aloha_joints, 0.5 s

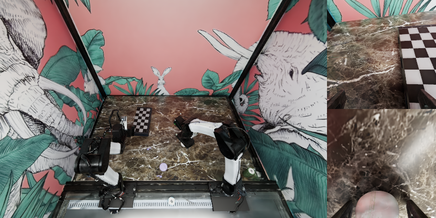R joints 37 114 73 -51 0 93, 276 -93 14, -2 -1 -100, -83 -56 2, 69. L joints 3 91 21 43 -1 7, 382 318 76, 89 4 -45, -1 -99 -12, 93. Camera -121 62 880, 63 -1 -77, -1 -100 1
[0.045, 1.590, 0.373, 0.757, -0.018, 0.126, 1.00, 0.642, 1.982, 1.275, -0.882, -0.008, 1.619, 0.74]

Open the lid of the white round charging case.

[0.045, 1.590, 0.373, 0.757, -0.018, 0.126, 1.00, 0.643, 1.961, 1.296, -0.919, -0.003, 1.621, 0.75]
